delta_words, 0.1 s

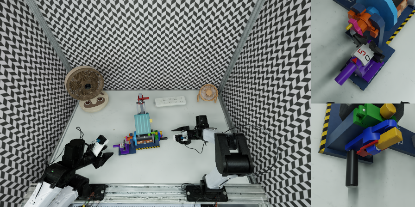R 106 794 404, -83 51 22, -10 -54 83, 49. L -253 725 284, 52 64 57, 73 0 -68, 50. Camera 871, -1 77 64, 100 1 0

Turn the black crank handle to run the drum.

R right 5 up 9 near 14 tipnear 2 ccw 1 tipleft 1 open 1 L right 0 open 1
